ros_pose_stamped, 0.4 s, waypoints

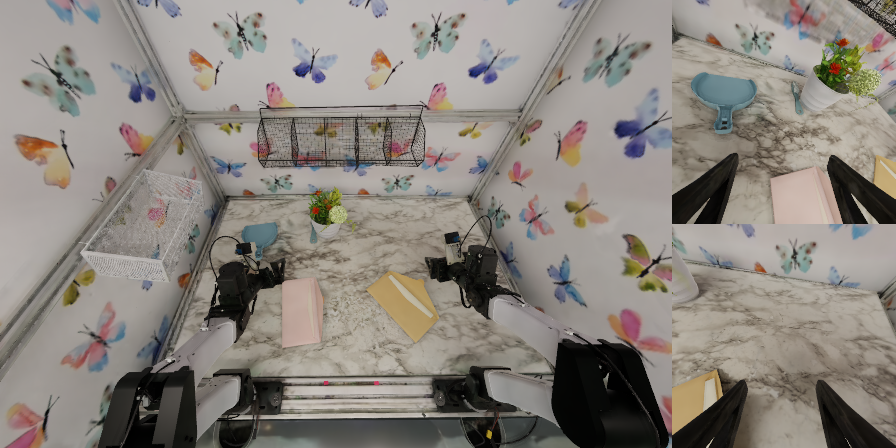R 359 -279 112, 81 16 -56, 20 -98 2, 70. L 335 268 125, 88 -23 -42, -8 -94 34, 89. Camera -52 60 796, 63 0 -77, -1 -100 0
right_pose: {position: {x: 0.3591, y: -0.2794, z: 0.1125}, orientation: {x: -0.878, y: -0.094, z: -0.467, w: 0.040}}
right_gripper: {position: 0.0701}
left_pose: {position: {x: 0.3354, y: 0.2682, z: 0.1247}, orientation: {x: 0.841, y: 0.054, z: 0.511, w: 0.169}}
left_gripper: {position: 0.0888}

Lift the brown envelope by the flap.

right_pose: {position: {x: 0.3358, y: -0.2637, z: 0.1148}, orientation: {x: -0.935, y: -0.185, z: -0.288, w: 0.089}}
right_gripper: {position: 0.0549}
left_pose: {position: {x: 0.3271, y: 0.2099, z: 0.1596}, orientation: {x: 0.836, y: 0.085, z: 0.411, w: 0.353}}
